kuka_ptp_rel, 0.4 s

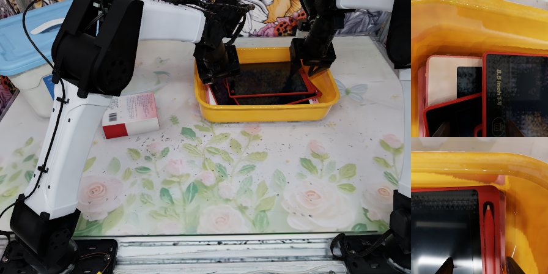R joints 7 129 106 -54 -3 8, 482 -227 51, 23 8 -97, 1 -100 -8, 49. L joints -35 132 105 -32 -5 -41, 466 -12 50, 46 -22 -86, 4 -96 27, 52. Camera -196 42 547, 67 0 -75, -1 -100 -1

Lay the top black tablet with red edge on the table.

R: PTP_REL {A1 2.48, A2 0.21, A3 0.45, A4 0.42, A5 -0.80, A6 2.11}
R: GRIP(50.1)
L: PTP_REL {A1 -0.01, A2 -0.04, A3 -0.07, A4 0.03, A5 -0.01, A6 -0.01}
L: GRIP(50.2)
